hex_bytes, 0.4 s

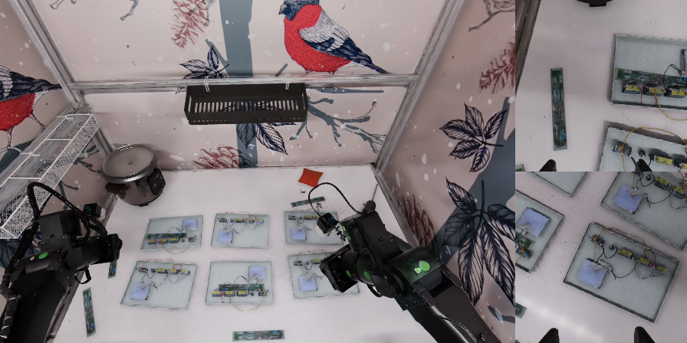R 171 583 266, -22 86 45, 87 -3 49, 47. L -417 635 344, -9 79 61, 99 0 15, 46. Camera 807, -1 71 70, 100 1 0

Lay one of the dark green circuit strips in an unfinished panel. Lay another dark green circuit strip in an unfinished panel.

75B6439139457BC5D87E37A5685A6887B87B7867E8
